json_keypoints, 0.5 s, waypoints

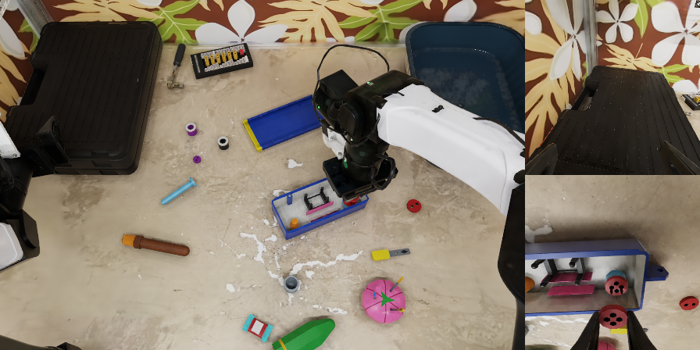R 327 -103 63, -5 -4 -100, 38 -92 2, 25. L 403 467 150, 97 17 -17, 18 -98 5, 93. Camera 18 24 703, 47 5 -88, 3 -100 -4
{"right": {"points": [333.3, -97.7, 183.0, 318.4, -82.1, 62.9, 335.5, -123.7, 63.8]}, "left": {"points": [286.7, 446.1, 170.0, 413.4, 411.1, 152.2, 393.0, 522.0, 146.9]}}

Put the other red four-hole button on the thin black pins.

{"right": {"points": [337.3, -104.7, 181.1, 326.4, -87.8, 61.1, 343.0, -124.7, 61.2]}, "left": {"points": [286.7, 446.0, 169.8, 413.5, 411.3, 152.1, 392.9, 522.0, 146.7]}}
